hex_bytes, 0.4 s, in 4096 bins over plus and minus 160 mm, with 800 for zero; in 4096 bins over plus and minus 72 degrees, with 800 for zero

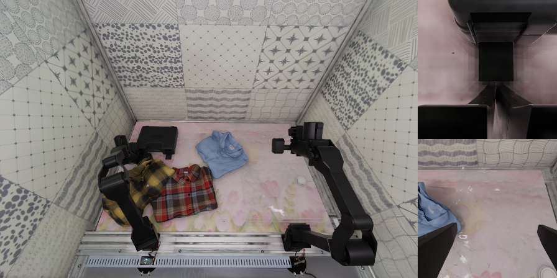R 357 599 464, -2 68 73, 100 2 1, 86. L -402 854 530, 0 91 42, 100 1 -2, 0. Camera 868, 1 78 63, 100 -1 0

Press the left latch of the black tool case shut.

8008008008008008000008787F8766800800800FFF
